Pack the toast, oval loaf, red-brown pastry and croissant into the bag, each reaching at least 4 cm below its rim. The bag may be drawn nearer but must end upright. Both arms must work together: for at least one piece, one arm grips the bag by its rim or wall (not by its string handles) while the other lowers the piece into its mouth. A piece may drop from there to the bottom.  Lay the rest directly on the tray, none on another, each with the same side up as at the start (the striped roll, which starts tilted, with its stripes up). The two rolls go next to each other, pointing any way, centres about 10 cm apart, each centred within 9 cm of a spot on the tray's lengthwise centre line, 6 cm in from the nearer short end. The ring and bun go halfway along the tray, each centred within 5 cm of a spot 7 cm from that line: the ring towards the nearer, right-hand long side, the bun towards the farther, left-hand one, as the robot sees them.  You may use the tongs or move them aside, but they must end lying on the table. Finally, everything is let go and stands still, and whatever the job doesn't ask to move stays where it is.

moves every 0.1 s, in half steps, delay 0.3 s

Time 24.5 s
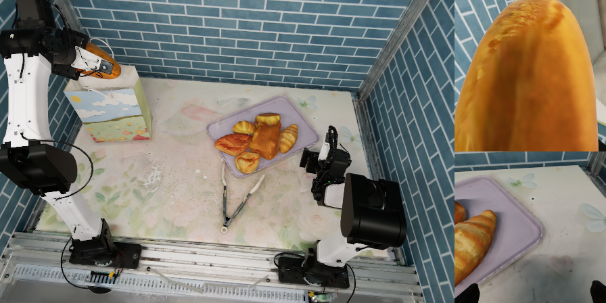C558 R583705379513545588599499485094 L399636411494571571466565432078

L496534509490502502490
L498528509492502502490
L498526509492502502490
L498526509492502502516
L498526509492502502516
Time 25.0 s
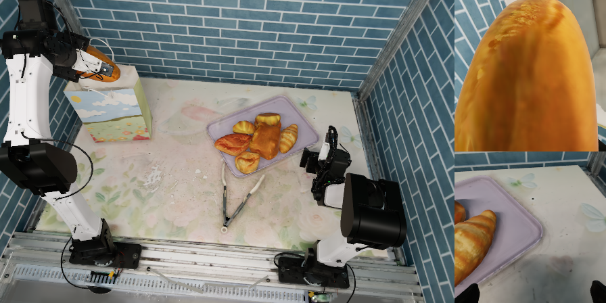C558 R583705379513545588599499485094 L398638411492572569466563430078

L498526509492502502512
L498524509494500501500
L498522509494500499500
L499518506
L501510504
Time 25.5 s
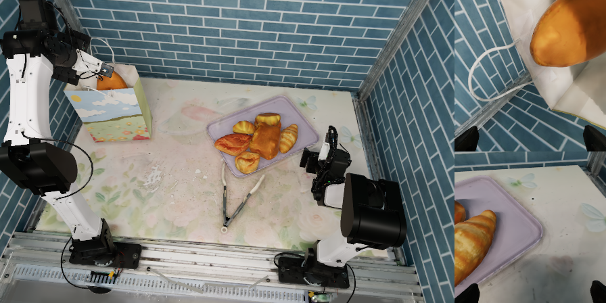C558 R583705379513545588599499485094 L398639412492573568465562430092

hold
L501496496
L501496496
L501496496
L501496496
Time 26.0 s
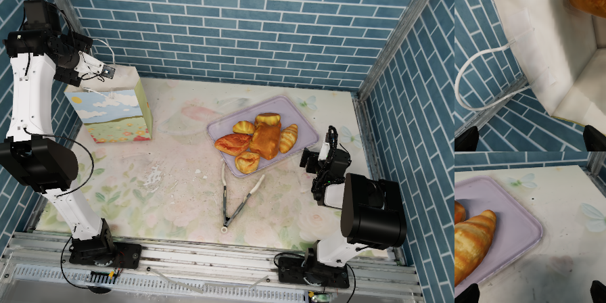C558 R583705379513545588599499485094 L398642413492574566465560428092

L501496496
L501496498
L501496498
L501496498
L501496498
L501496498
L501496498
L512476497509496496500
L522458499519492491500
L546458495518482479500
L561464496517472467500
L569480498510464456494
L568496502505460452494
L566502501501456451493
L564504499498456449500
L565504497498456449495
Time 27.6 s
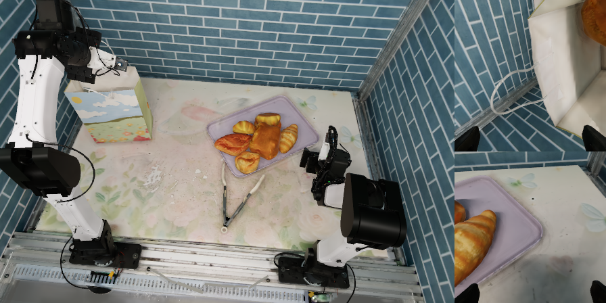C558 R583705379513545588599499485094 L412637412497571571484569430087

L564504499498454447500
L564506501496454448495
L564506503496454448500
L565510505496454448495
L565518507494456448500
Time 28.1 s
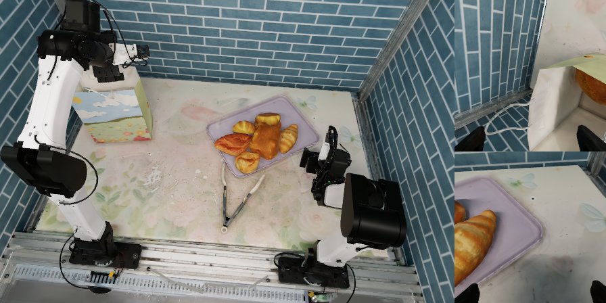C558 R583705379513545588599499485094 L427636410503572570519568429080

L565524507492456450495
L565526507492456450500
L563530507492454450500
L563532507492454450500
L562536510492454450494
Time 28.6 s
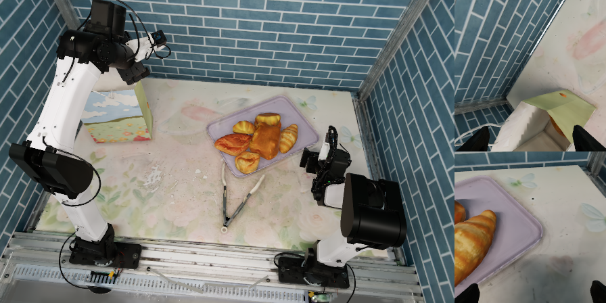C558 R583705379513545588599499485094 L443636408510572569552556435072

L560536510494454450494
L560538510494454450494
L560536508494454450500
L557532507496454450500
L557530505496454450500
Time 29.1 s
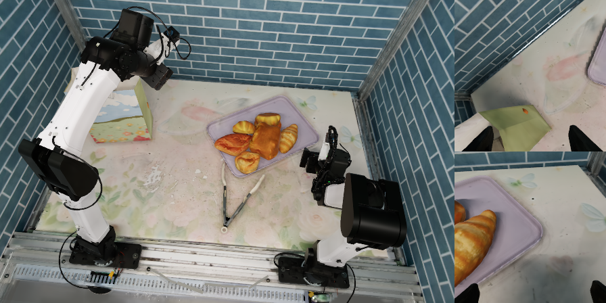C558 R583705379513545588599499485094 L457643405514573566578533447065

L554534502496454450500
L553530498496454450500
L550530496496454450500
L548524493498454447500
L545524491498454447500
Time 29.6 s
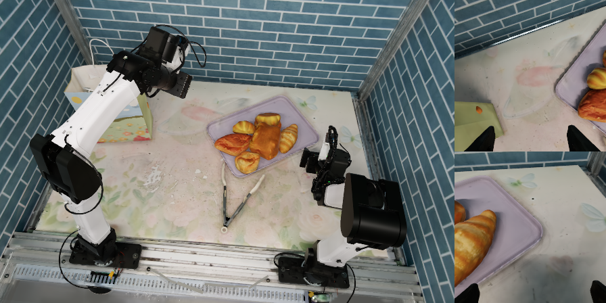C558 R583705379513545588599499485094 L469653403518575564594506466064

L545526489498454447500
L547530491498454447500
L545536489498454447500
L543542490496454448500
L540542488496456448500
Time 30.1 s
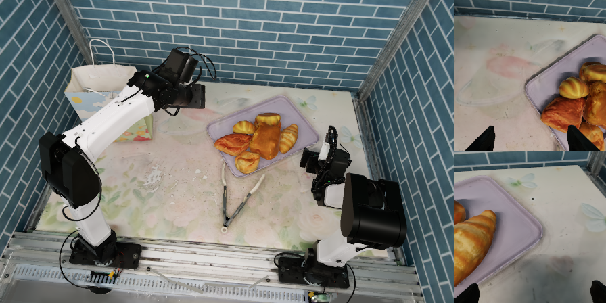C558 R583705379513545588599499485094 L479663398523575562597479490064

L540542488496456448500
L540542486494456448500
L542544486493456446500
L542546486493456446500
L542550486493456446500
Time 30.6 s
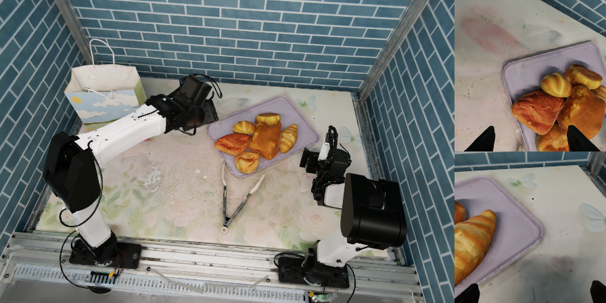C558 R583705379513545588599499485094 L488678391527575560588455515064

L542552486492456448500
L544554487492458448500
L543562490490458449500
L528552497493468463500
L524554498493470469500
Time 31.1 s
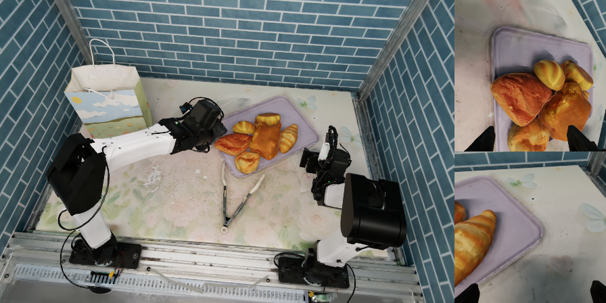C558 R583705379513545588599499485094 L496689384535571561566435538064

L521544501495472470500
L522546499495472472500
L516546496495478479500
L510540500496480482500
L507534502496482484500
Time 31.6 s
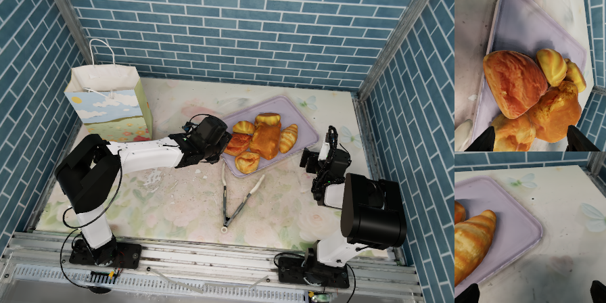C558 R583705379513545588599499485094 L502698381539568562545427551064

L504532501497484486500
L504536499498486490500
L501538498496488493500
L502536500496488493500
L500536500498488492500
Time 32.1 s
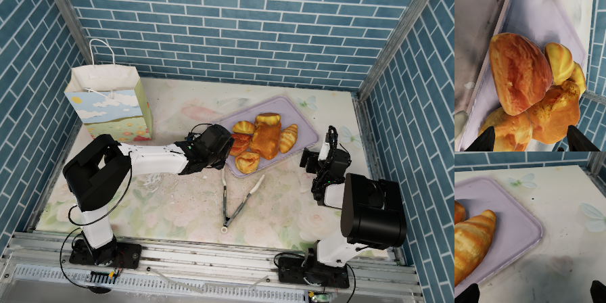C558 R583705379513545588599499485094 L505702380541566563532425557064

L498532499499490496500
L496530501500492498500
L495524503500494500500
L493522504500494502500
L491522504501494504500
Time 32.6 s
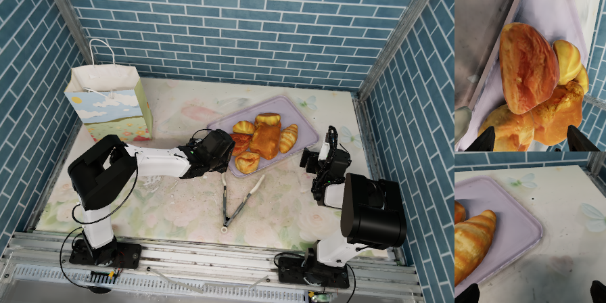C558 R583705379513545588599499485094 L506704379542565563526424560064

L491524504501494504500
L490522502
L494514499
hold
L500496502
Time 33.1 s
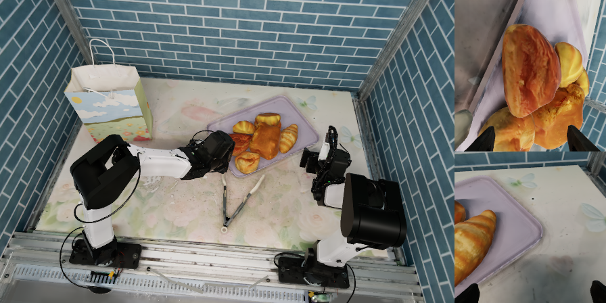C558 R583705379513545588599499485094 L505707379540565564525424560064

hold
hold
hold
L510508514495508503500
L519516528491514506500
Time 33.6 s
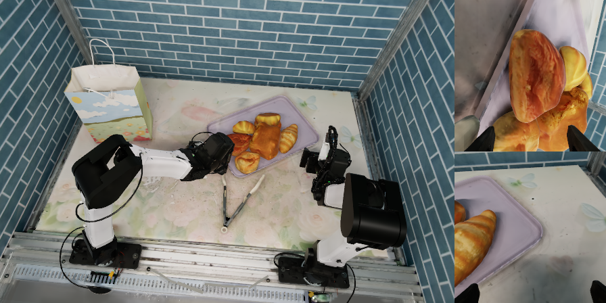C558 R583705379513545588599499485094 L505707379540565565525424560064

L529522536491516506500
L527524537493514504500
L523524529493512504500
L524522523495510503500
L521514520497508503500
L513506511499506502500
L506500507499506502500
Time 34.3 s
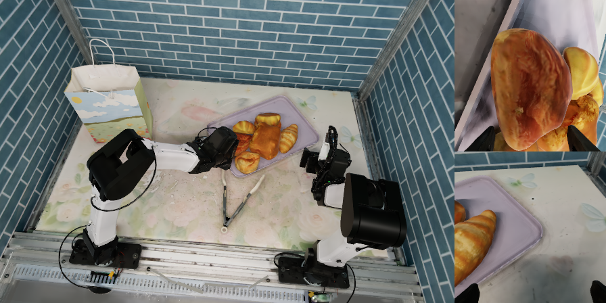C558 R583705379513545588599499485094 L510713386541568561529427562064

L503496505498506500495
L503492505498506500495
L503488505498504500492
L503482505498504500492
L503478503499504502492
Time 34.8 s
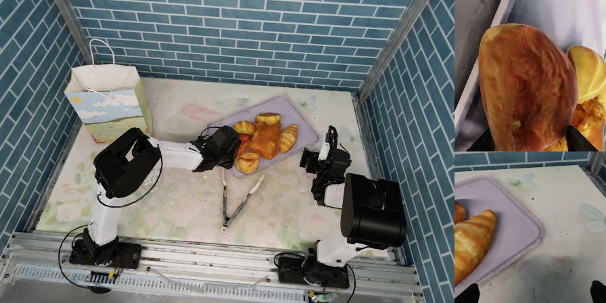C558 R583705379513545588599499485094 L511714387542568560530427562060

L503474503498504500492
L502468501498504500492
L502464501500504500492
L502466501500504500492
L500466502500504500492
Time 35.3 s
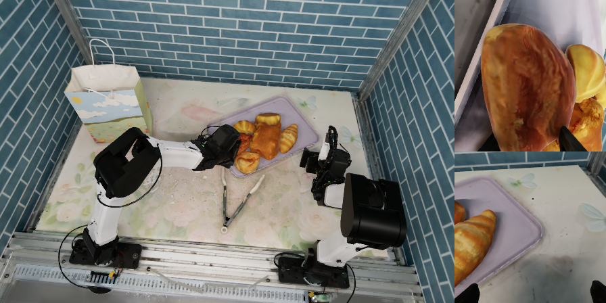C558 R583705379513545588599499485094 L512713387541569560530428562046

L500468502500504500492
L500470500500504500492
L500474500500504500492
L498476499498504500492
L498482499499504502492
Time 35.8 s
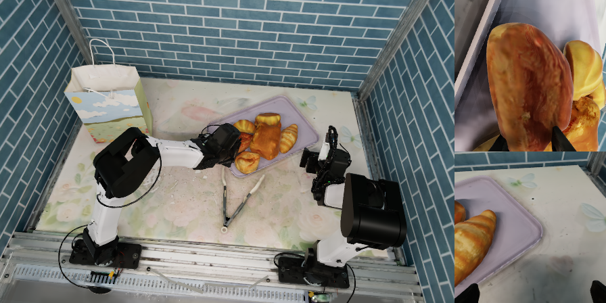C558 R583705379513545588599499485094 L512712387542568560530427562034

L497492497499504502492
L499500494499504502492
L499506494497502503492
L497508495497502503492
L497512495497502503492
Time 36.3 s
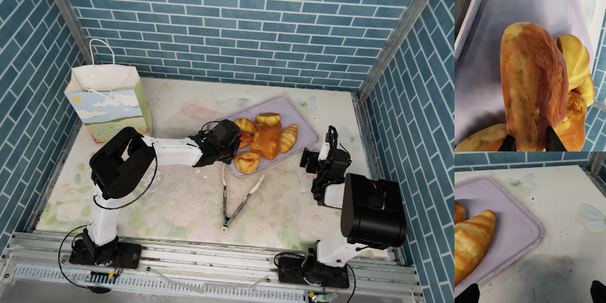C558 R583705379513545588599499485094 L512708388543567560530426561024

L495514495497502503492
L495514495497500503495
L494516493497500503506
L494516493
L481502482
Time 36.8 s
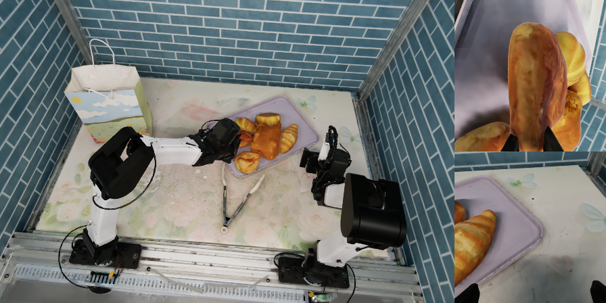C558 R583705379513545588599499485094 L512707388543567560530426560021

L467488473
L453462468497500505500
L448438471499500506500
L438414488505500511500
L432392506512498514500
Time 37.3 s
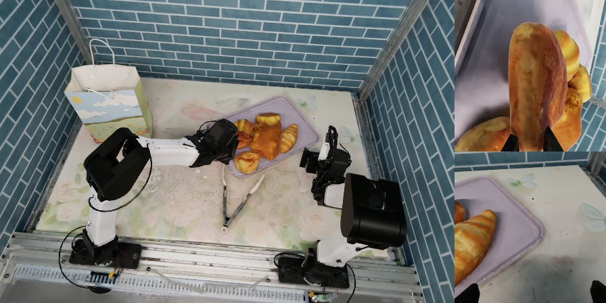C558 R583705379513545588599499485094 L509705385543569559531428562021

L421370523517498519500
L417356532522500524500
L413342539526500525500
L408340538529500528506
L404346535528500530500
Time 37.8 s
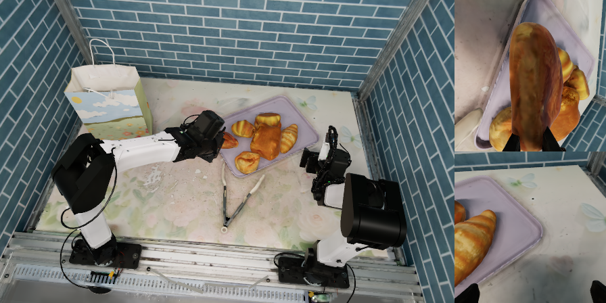C558 R583705379513545588599499485094 L494691381534575556542434562020

L401350534528502532500
L399352532529502534500
L398350530529502534500
L398346530529502534500
L398346530529502534500
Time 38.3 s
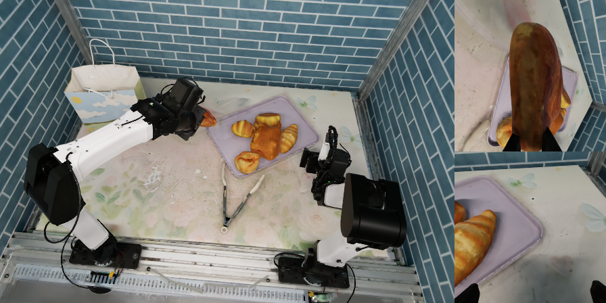C558 R583705379513545588599499485094 L476667386522575562556438554019

L392350530527500535500
L390356528527500537500
L384368530525502537500
L381384535521502538500
L392414538514502534500
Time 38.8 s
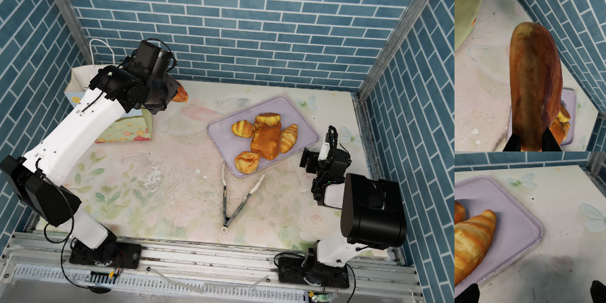C558 R583705379513545588599499485094 L456640390510571570569445546019

L406436539511502528500
L420452536508506523500
L445460530508506517500
L444466534509506512500
L439476537508504508500
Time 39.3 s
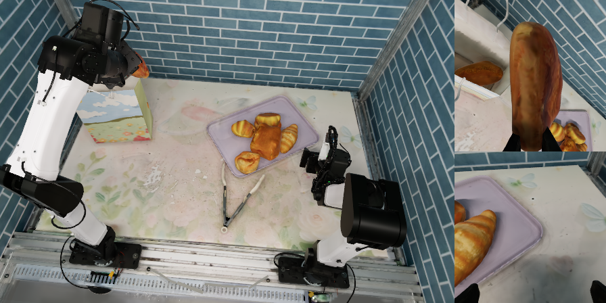C558 R583705379513545588599499485094 L434626394497569572579457544019

L424480545508502506500
L440478543510502506500
L449482543509504504500
L453486542511506504500
L451486543511504502500
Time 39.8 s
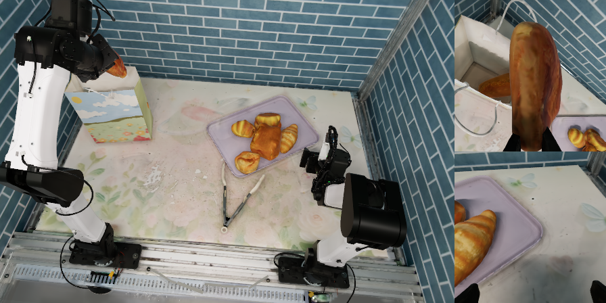C558 R583705379513545588599499485094 L419626396493573568581465546019

L449486543511502504500
L471482542513502503500
L479480540515504503500
L478474538517502502500
L472472538517500502500
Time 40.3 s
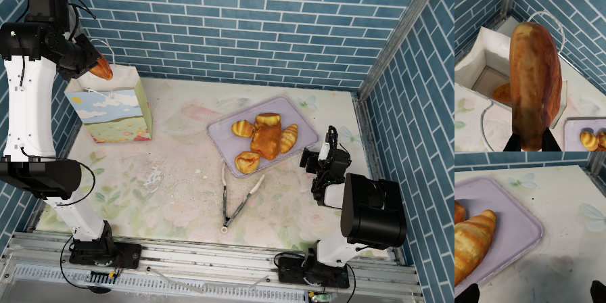C558 R583705379513545588599499485094 L410630398493577564583468547019

L472474539517498502500
L476474539517498502500
L478474536517498504500
L476472537517498504500
L478472536517498504500
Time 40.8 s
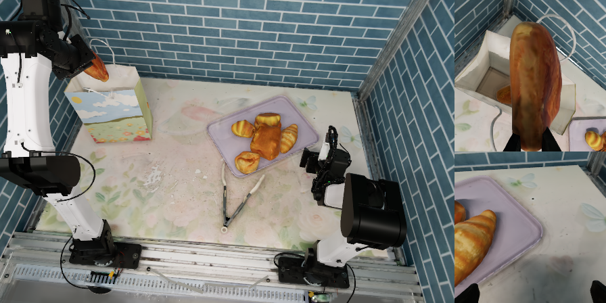C558 R583705379513545588599499485094 L406632399494578562583469546019

L482470537517498504500
L488470536519498504500
L489468533519498504500
L489468533519496504500
L489468533519496504500
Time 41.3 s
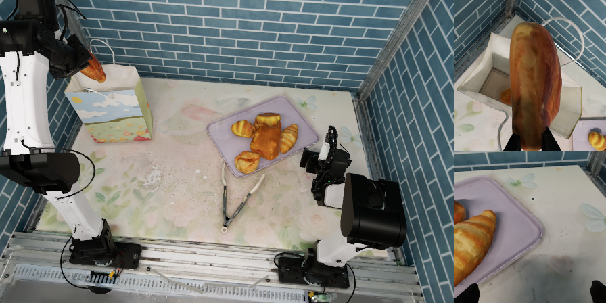C558 R583705379513545588599499485094 L404632400494579561584470546019

L489468533519496502500
L492474529517498502500
L493480522515498501500
L497486515511498502500
L498492509
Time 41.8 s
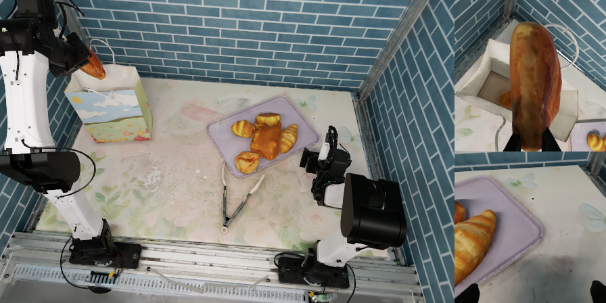C558 R583705379513545588599499485094 L403630402494576565584469545019

hold
hold
L499500496
L501502496
L501500494
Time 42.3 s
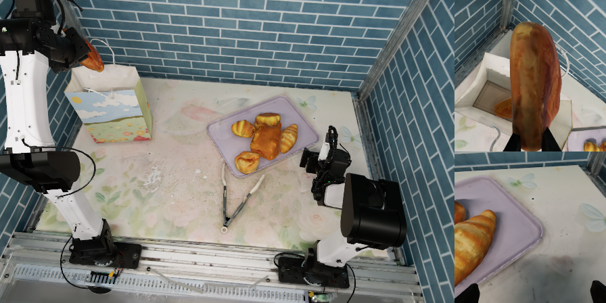C558 R583705379513545588599499485094 L403628405493573568584467543019

L501496494
L502492493
L502490493
L503492495
L501494498
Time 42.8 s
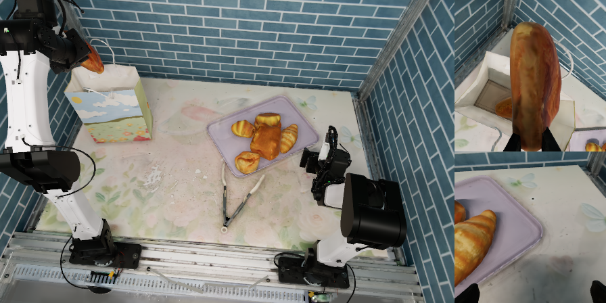C558 R583705379513545588599499485094 L402630405493574567584468544019

hold
hold
hold
L507516502504502501500
L511534504509502502500
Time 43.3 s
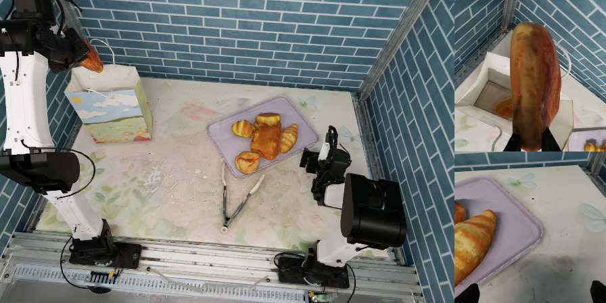C558 R583705379513545588599499485094 L403628404493573568583467544019

L509546504509502502500
L507530513513502503500
L503514522517502502500
L501510520513500501500
L502510516511500502500
L501508512508500500500
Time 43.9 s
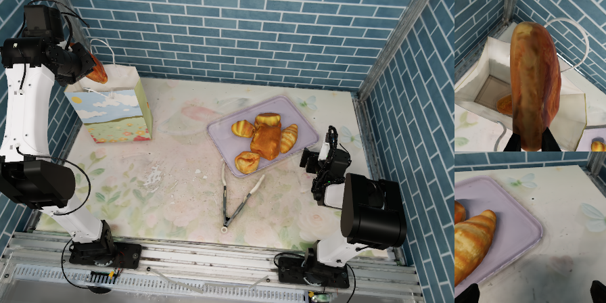C558 R583705379513545588599499485094 L404638402493573568584468544019

L502512508
L502512508
L501514506
L501516506
L503510503
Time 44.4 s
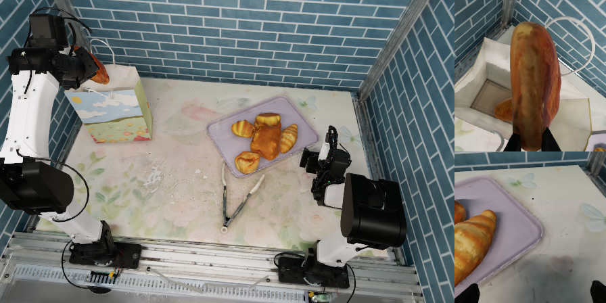C558 R583705379513545588599499485094 L403641404492571570584467543019

L503504503
L503498503
L503498503502502501540
L502500501502502501540
L502500501500502502530
